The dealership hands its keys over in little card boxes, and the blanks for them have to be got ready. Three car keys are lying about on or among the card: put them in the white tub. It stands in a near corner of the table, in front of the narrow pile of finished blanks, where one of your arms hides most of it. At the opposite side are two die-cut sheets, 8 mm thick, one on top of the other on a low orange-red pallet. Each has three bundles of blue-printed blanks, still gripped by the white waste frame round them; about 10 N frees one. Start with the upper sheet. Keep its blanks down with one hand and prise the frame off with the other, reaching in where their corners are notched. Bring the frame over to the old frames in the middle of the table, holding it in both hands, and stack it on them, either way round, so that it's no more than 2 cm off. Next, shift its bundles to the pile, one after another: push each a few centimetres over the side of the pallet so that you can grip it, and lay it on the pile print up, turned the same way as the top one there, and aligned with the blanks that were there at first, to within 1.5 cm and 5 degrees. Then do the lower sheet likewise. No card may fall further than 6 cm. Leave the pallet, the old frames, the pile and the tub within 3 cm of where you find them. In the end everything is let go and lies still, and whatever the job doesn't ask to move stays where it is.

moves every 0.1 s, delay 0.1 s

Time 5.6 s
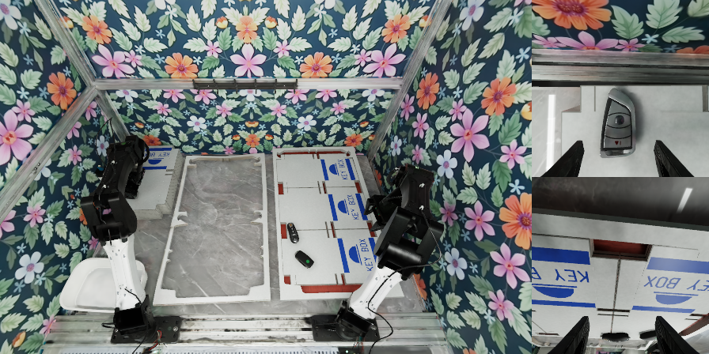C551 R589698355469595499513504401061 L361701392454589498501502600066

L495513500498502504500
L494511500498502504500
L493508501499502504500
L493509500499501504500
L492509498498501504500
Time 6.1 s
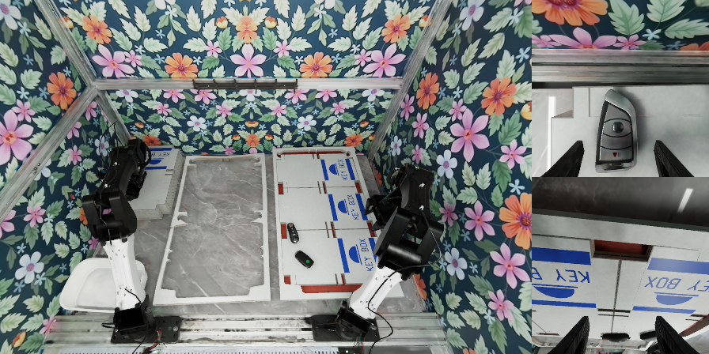C551 R589698355470595500513504401061 L361706392454589498502503600066

L493506499498501504500
L494503498498501504500
L495503498498501504500
L495503497498501504500
L495503497497501504500
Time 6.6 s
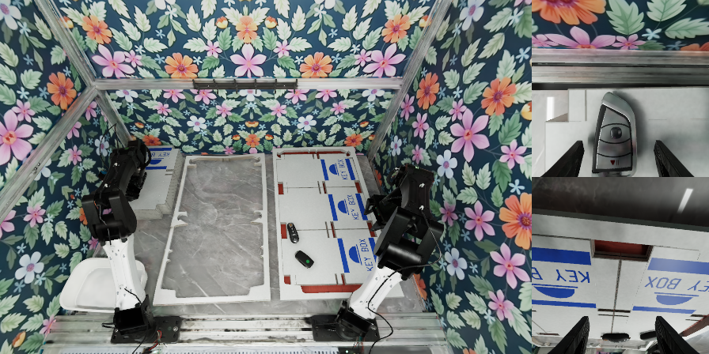C551 R589698355470595500513504401061 L360707393454589499502502600066

L495502497497501504500
L496500498498501503500
L497501498
L499502499
hold
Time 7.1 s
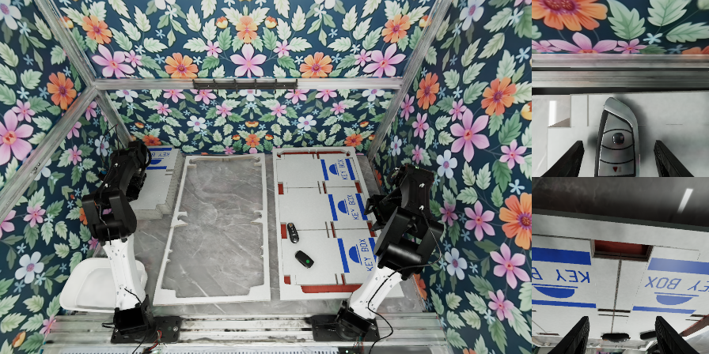C551 R589698355470595500513504401061 L359707392451587498503504600066

hold
hold
hold
L500501500500500500460
L500501500500500500460
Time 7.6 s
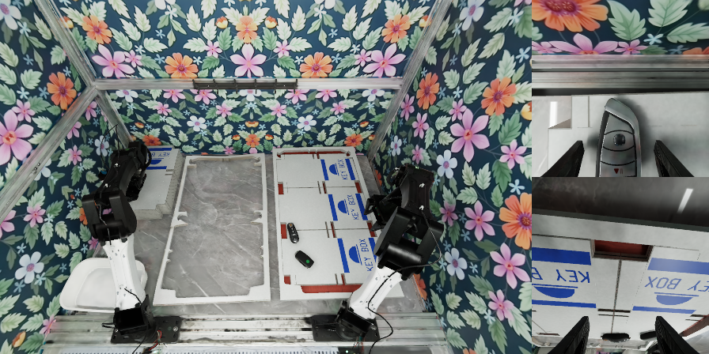C551 R589698355470595500513504401061 L359707392451587498503504600047

L500501500500500500465
L500501500500500500476
L500501500500500500476
L500501500500500500476
L504491500
L507482499
L510470499500501500490
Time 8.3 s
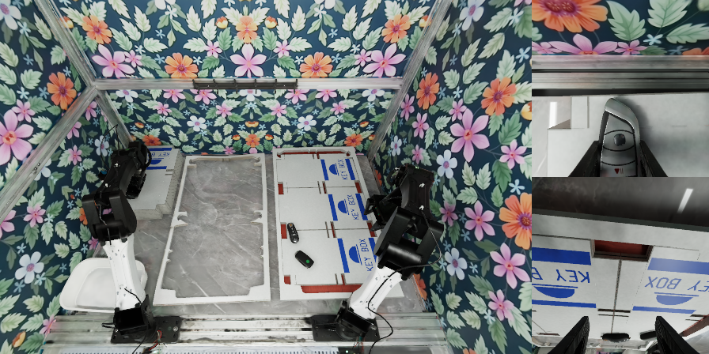C551 R589698355470595500513504401061 L359706392451587497503505600036

L512461499500502500490
L512460494499506500490
L512463488497510499490
L509468479495517499490
L507463476497522499490
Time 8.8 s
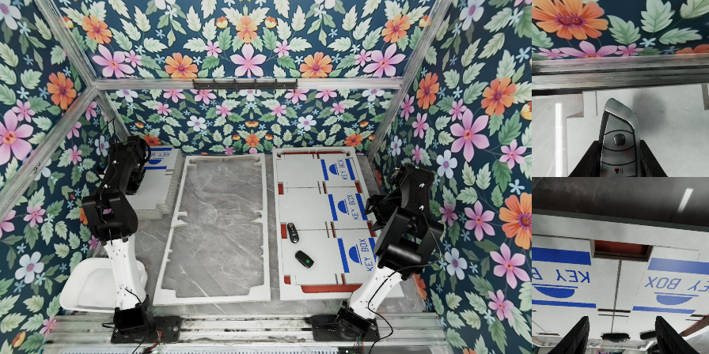C551 R589698355470595500513504401061 L361699390451587496510511599036

L505457476500525499490
L502454482504527499490
L500459481504528499490
L500464478503528498490
L500470475502529498490
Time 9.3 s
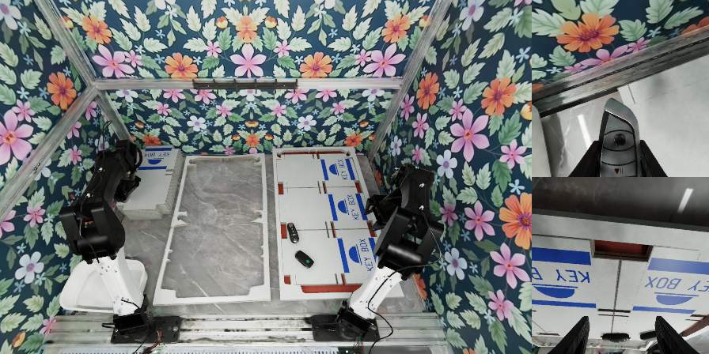C551 R589698355470595500513504401061 L362690378453588503539518590036

L501474474502530498490
L501479472503530498490
L502483471503530498490
L502485471504530498490
L502486472504530498490
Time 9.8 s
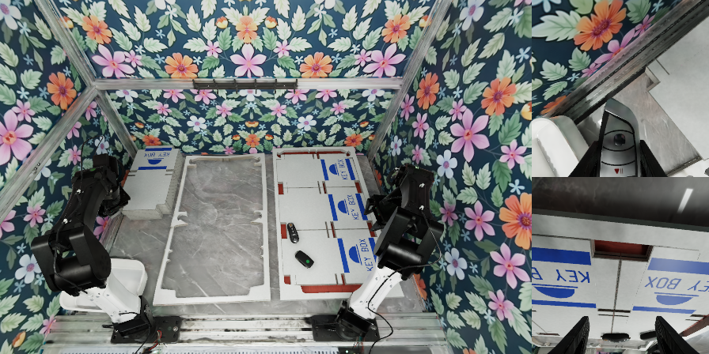C551 R589698355470595500513504401061 L361689362459590511566522572036

L502487472504530499490
L503488472504529499490
L504489471504529499490
L503489471505529499490
L503489471505529499490
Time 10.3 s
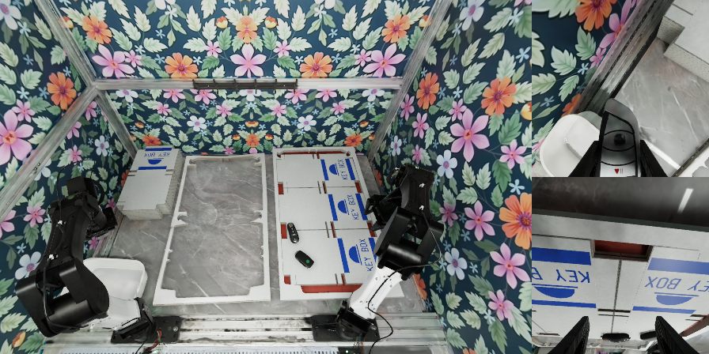C551 R589698355470595500513504401061 L361690346466593516583522551036

L504489471505529500490
L505492472504528500490
L506495471504528499490
L507501472503527499490
L508505473503527499490
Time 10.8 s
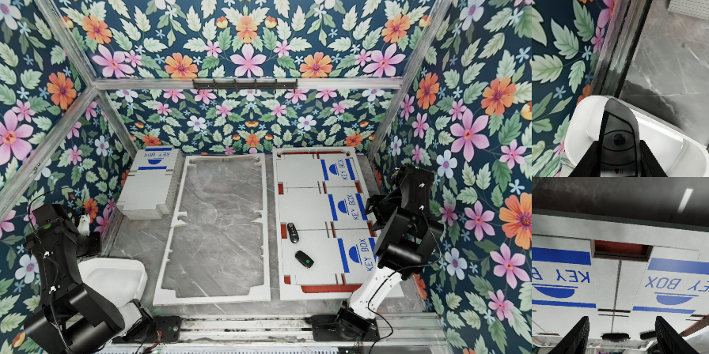C551 R589698355470595500513504401061 L359692330473594521594521528036

L509511476504526500490
L507513478505525500490
L505516481506524501490
L502516485507523502490
L498519494508520503490
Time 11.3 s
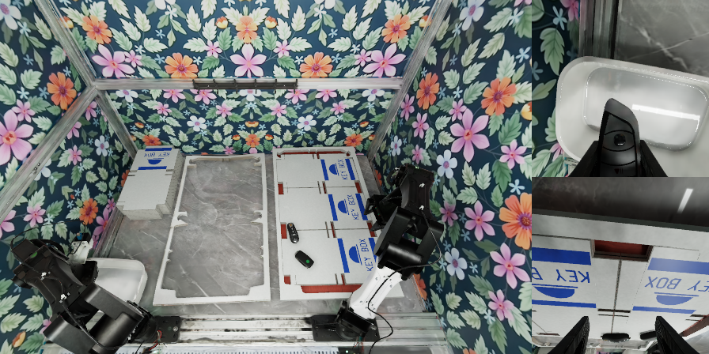C551 R589698355470595500513504401061 L362703313484597521599515505036

L495521500508517504490
L490523508509513505490
L488522512509509505490
L486516515509507506490
L485510516510505506490
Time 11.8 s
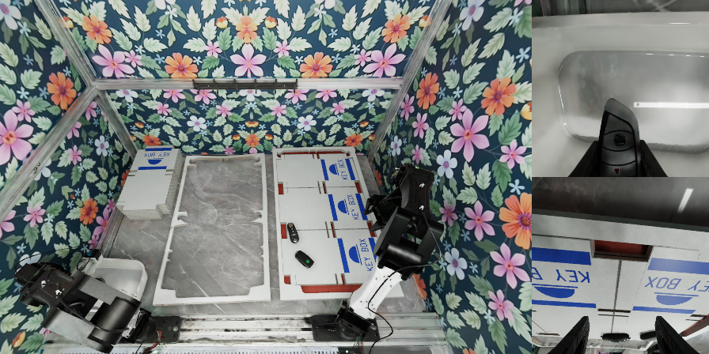C551 R589698355470595500513504401061 L363717309489597522599513492036

L486507516510503506490
L489505515509502505490
L491503515509502504490
L491500514509502504490
L492499514509502503490
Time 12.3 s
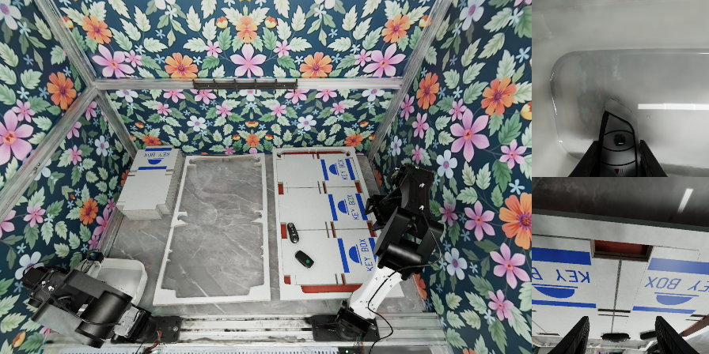C551 R589698355470595500513504401061 L360722309487596523598515491036

L494500513509502503490
L495500513508502502490
L496500513508502502490
L496497513508501502490
L497496512508501502490
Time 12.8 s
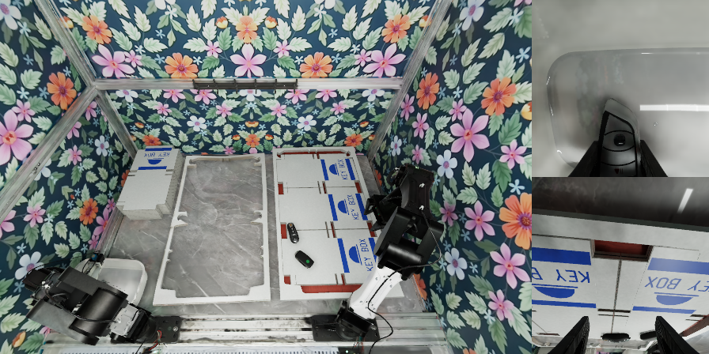C551 R589698355470595500513504401061 L359725310486596524598517491037

L498496511507501502490
L499496511507501501490
L499495510507501501490
L500495510506501501490
L500495509506501500490
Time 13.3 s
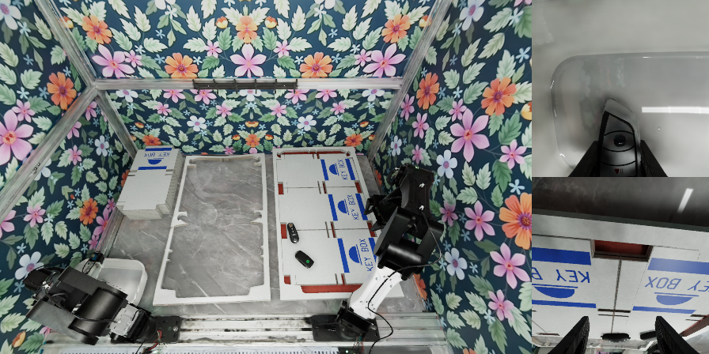C551 R589698355470595500513504401061 L359725311485595526598518491036

L500495507505501500490
L499495506503501501490
L498496503
L497496502
L498497501
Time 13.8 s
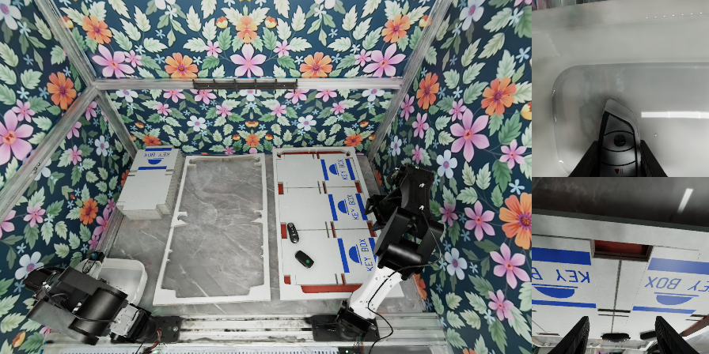C551 R589698355470595500513504401061 L359724312486594530598518491036

L498498501
L498498501
hold
L498499500
L498499500
L498499500
L498499500
L498499500
L498499500
L498499500
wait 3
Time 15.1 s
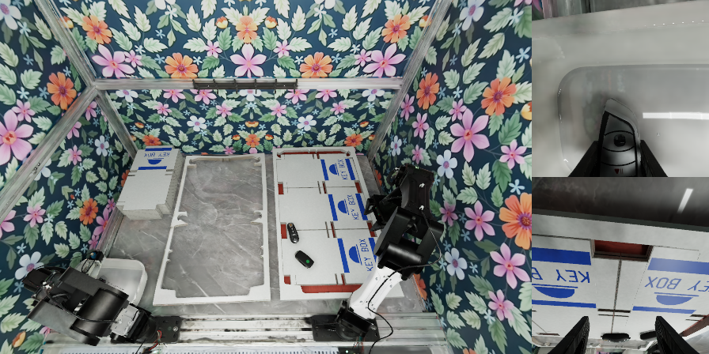C551 R589698355470595500513504401061 L359724313485594531598519491036

hold
L500500499500500500514
L500500499500500500511
L500500499500500500509
hold
hold
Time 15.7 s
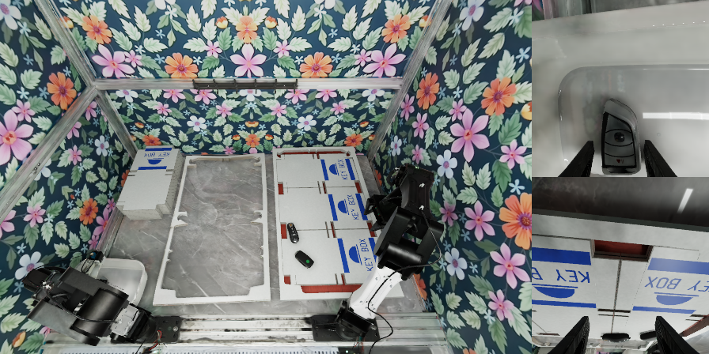C551 R589698355470595500513504401061 L359724313485594531598519491047

hold
L502491500
L504482500
L507470500
L511465498
L518466498499499496500
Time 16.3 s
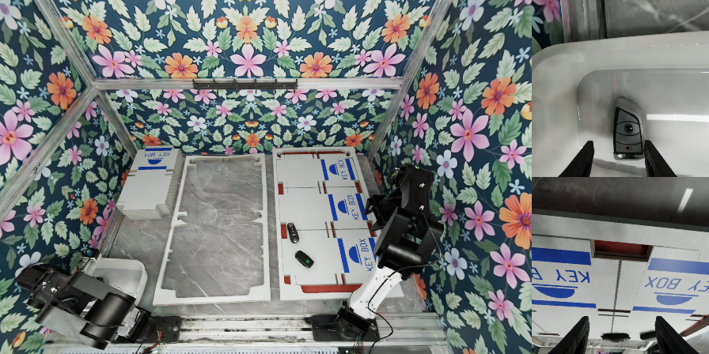C551 R589698355470595500513504401061 L357714314480592532597524491047

L523469498498499494500
L531478501497499492519
L536484503497498492519
L543493506497498493510
L545497507498496494500
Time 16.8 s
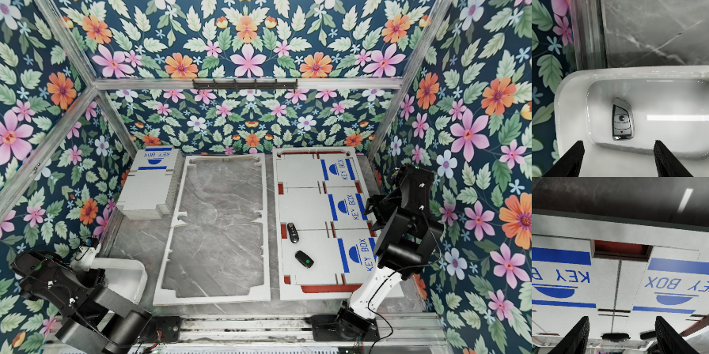C551 R589698355470595500513504401061 L364703317481592534596524488065

L545501508498495494500
L545507507497493493500
L545510505496492493500
L543509505496491494500
L540508504496490495500
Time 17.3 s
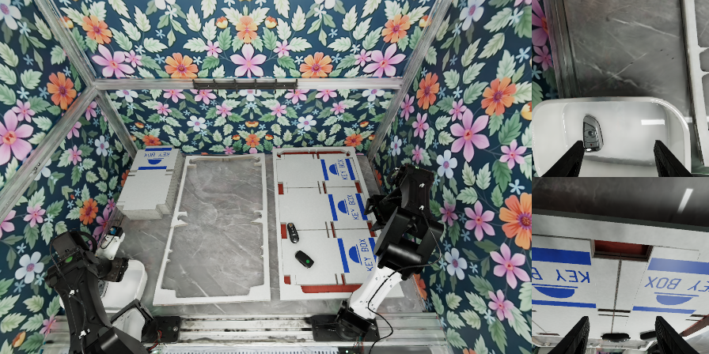C551 R589698355470595500513504401061 L383699325485592537596522484065

L537508504497489496500
L535509504497488496500
L533508504497488497500
L532508505497487498500
L531507506498487499500
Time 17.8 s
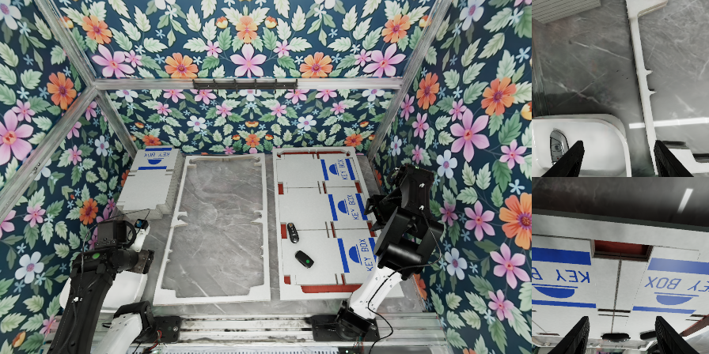C551 R589698355470595500513504401061 L403699330490592538597517483065

L530505509499487500500
L529502512501487501500
L529498516503488501500
L530496518505488501500
L531497519505488500500
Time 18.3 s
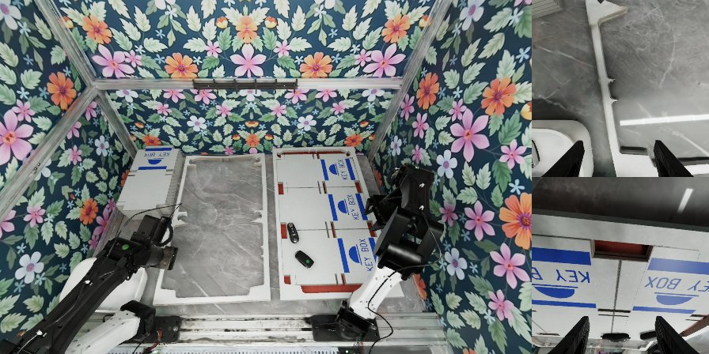C551 R589698355470595500513504401061 L420701333490594533598516484065

L532496519506489500500
L533497518506490500500
L534497518506491500500
L535498517506492500500
L535498518506492500500
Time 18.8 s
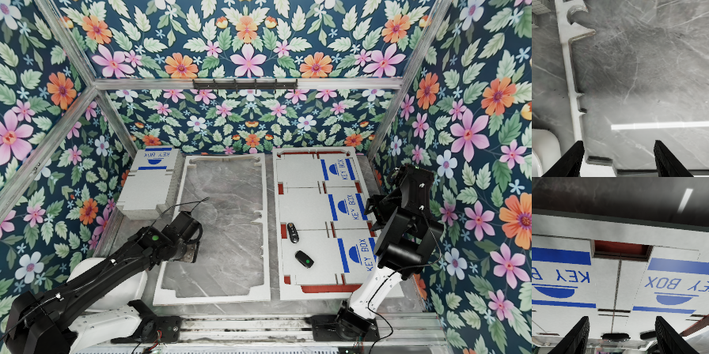C551 R589698355470595500513504401061 L435700338491593536598514488065

L535498517506492500500
L535498516506493501500
L535499515506493501500
L535500515506494501500
L535500514505494501500
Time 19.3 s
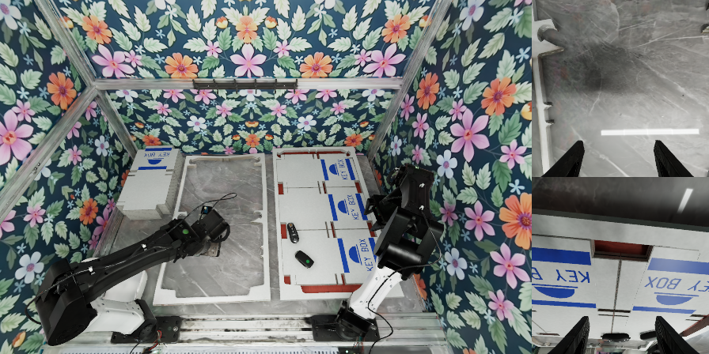C551 R589698355470595500513504401061 L452699342492592539599512491065

L535500514505494501500
L536500513506494501500
L535501512505495502500
L534502511505495502500
L533503511505495503500
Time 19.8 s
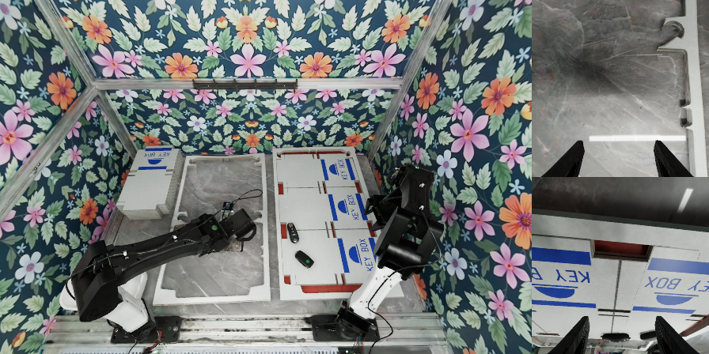C551 R589698355470595500513504401061 L470698346495590543599509494065

L532503509505495503500
L532504508505495504500
L532505507505495504500
L531505507505495504500
L530507506505496504500
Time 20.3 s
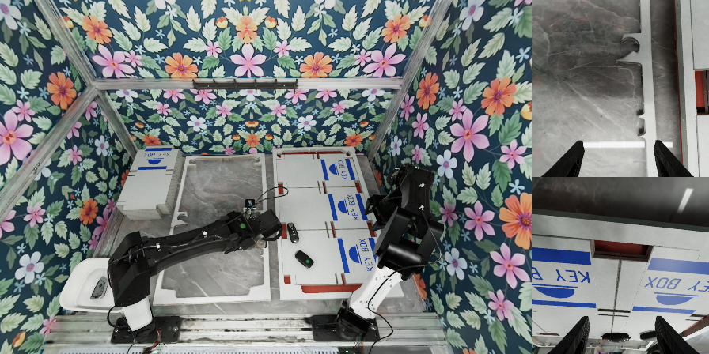C551 R589698355470595500513504401061 L489697349498588547600505496065

L530507506505496505500
L530509506505496505500
L531510506505496505500
L530511505505496505500
L527511505504496506500
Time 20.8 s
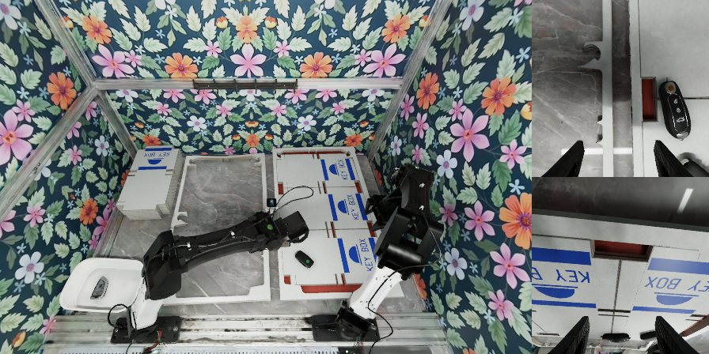C551 R589698355470595500513504401061 L509696350501586551600501497065

L515511504504496507500
L509511503504496507500
L505512502503496508500
L507511503503496507500
L506513503503497507500
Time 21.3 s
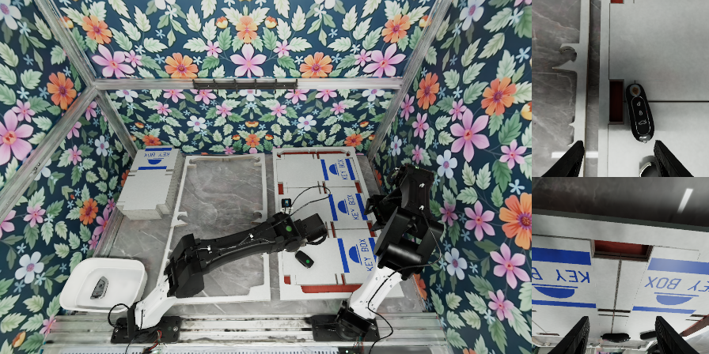C551 R589698355470595500513504401061 L519696351501585553600499499065

L498514502503497508500
L496514502503498509500
L497513503503498508500
L499513504503498507500
L499513503503498508500
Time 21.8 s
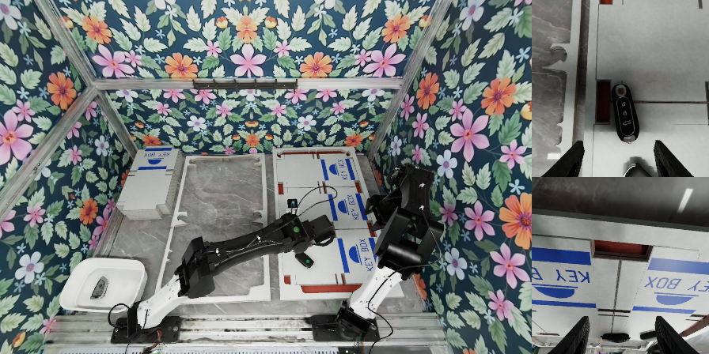C551 R589698355470595500513504401061 L523696351501584554600498500065

L499514503503498508500
L499514503503498508500
L495515502502498508500
L492515502502498508500
L490514502502498508500
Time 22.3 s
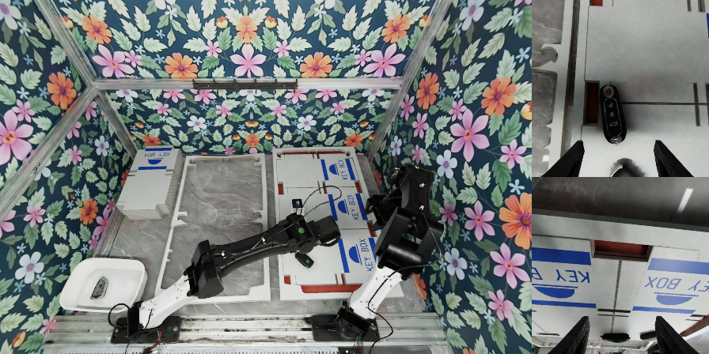C551 R589698355470595500513504401061 L527696351502584554600498501065

L491513503502498508500
L491513503502498508500
L492513503502499508500
L492513502502499507500
L494509501502499505500
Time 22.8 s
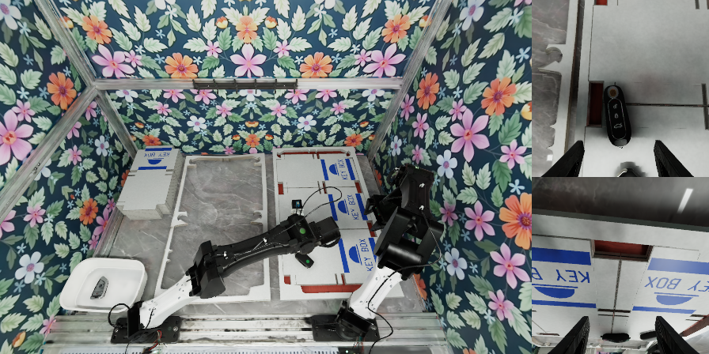C551 R589698355470595500513504401061 L525698351498583555600501502065

L496505501
L498503500
L499502500
L499503500
L500502500
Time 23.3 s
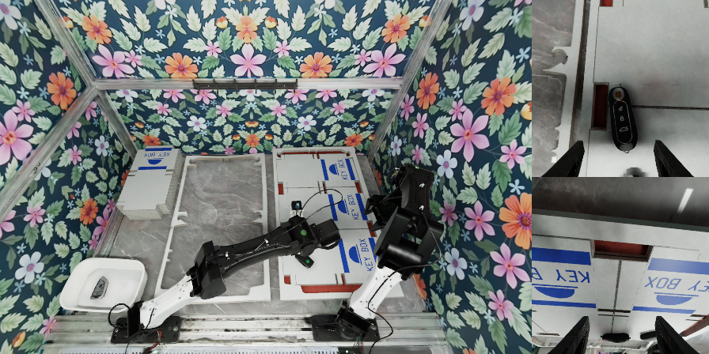C551 R589698355470595500513504401061 L524699352495582557600505502065

hold
hold
L501498500
L501497500
L501497500
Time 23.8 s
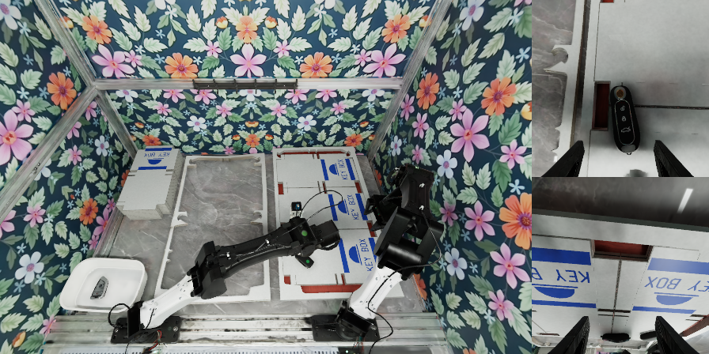C551 R589698355470595500513504401061 L524700352494582556600506502065

L501497500
L503503503500497495500
L504509507500495492500
L504512509500494492500
L506505509501495490500
L507496511502496489500
L505497510501496491500
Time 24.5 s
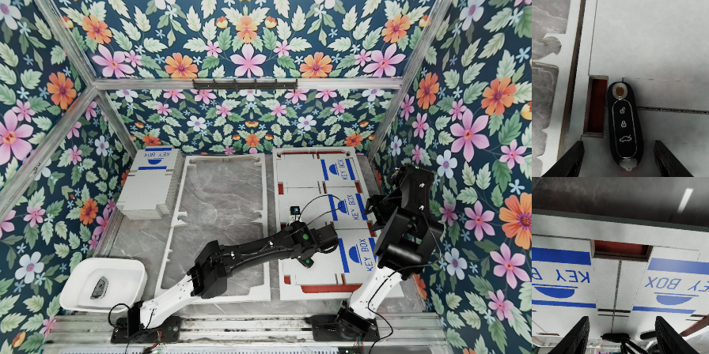C551 R589698355470595500513504401061 L524708352493583556600505506065

L504489508501497491500
L504487507501498492500
L503490506500499493500
L502493507500499494500
L502495508500499494500
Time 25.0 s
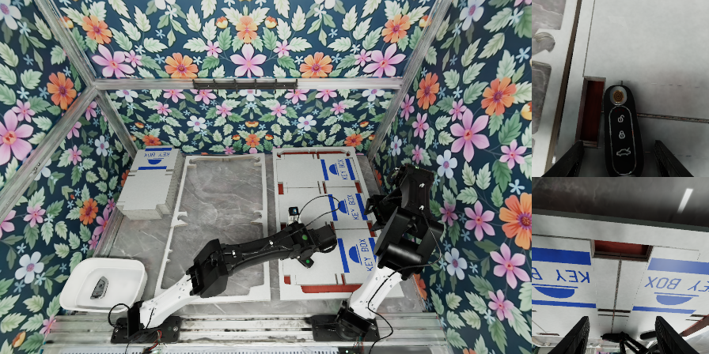C551 R589698355470595500513504401061 L524710353494582557600502508065

L502495508500499495500
L502495507500499495500
L501495506499499496500
L500496504499500497500
L500496503499500497500
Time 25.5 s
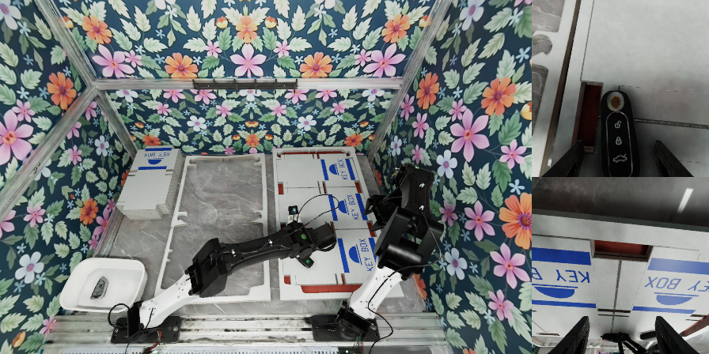C551 R589698355470595500513504401061 L525710355496582558600499509065

L500496502498500497500
L500496502498500497500
L500496502
L500495499
L502494497
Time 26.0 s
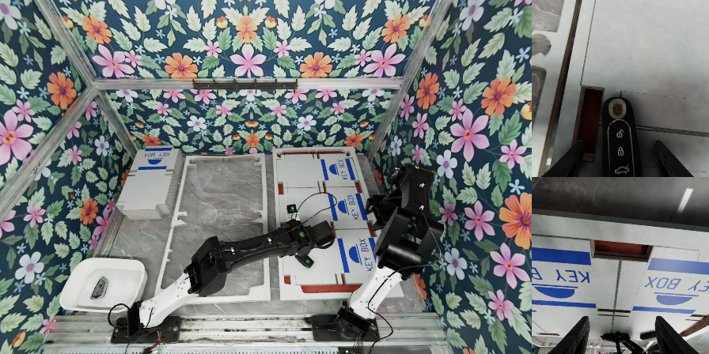C551 R589698355470595500513504401061 L524711356496583556599497510065

L502493496
L502494497
L501495499
L500496500
L500497501
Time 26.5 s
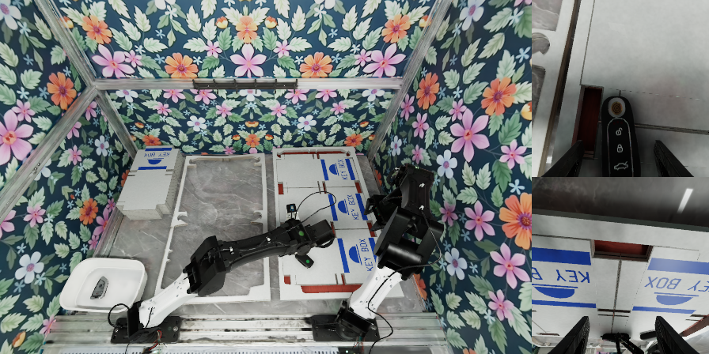C551 R589698355470595500513504401061 L524710356498583556599496510065

L500498501
hold
hold
hold
L500499501501500501460
L500499501501500501460
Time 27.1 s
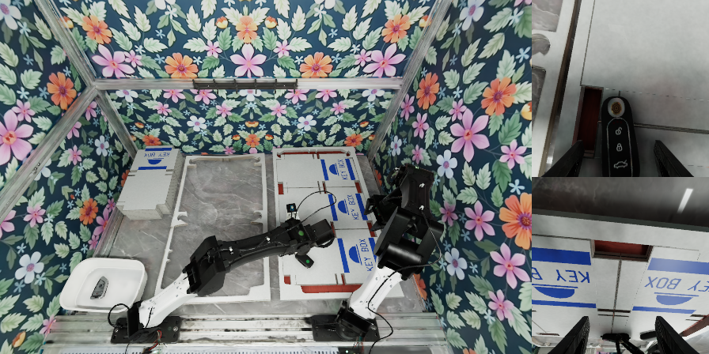C551 R589698355470595500513504401061 L524710356498583556599496510056

L500499501501500501465
L500499501501500500480
L501500501501500500481
L501500501501500500481
L500491497
L500483494
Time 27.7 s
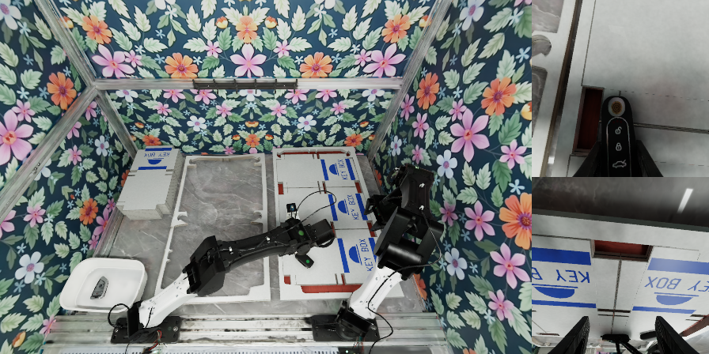C551 R589698355470595500513504401061 L524709356498583556599496510031

L498472490
L495467487
L484469488499499502490
L475469490498499502490
L464475494497499502490
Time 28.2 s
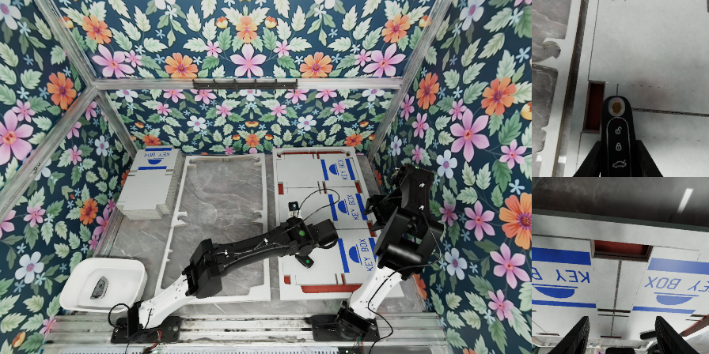C551 R589698355470595500513504401061 L524700352499583556600497507031

L457484495495501502490
L454492498494501502490
L457496502494502500490
L460498501494502499490
L462499498494503498490
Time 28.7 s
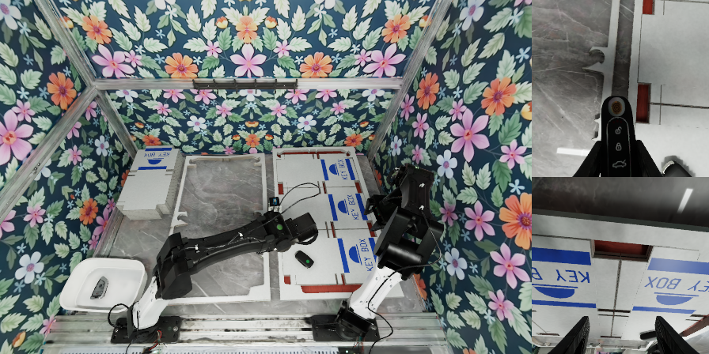C551 R589698355470595500513504401061 L504692350494585553600503507031

L463500496494503498490
L463501496494503498490
L462503496495503498490
L461506495495503499490
L461508494494503499490
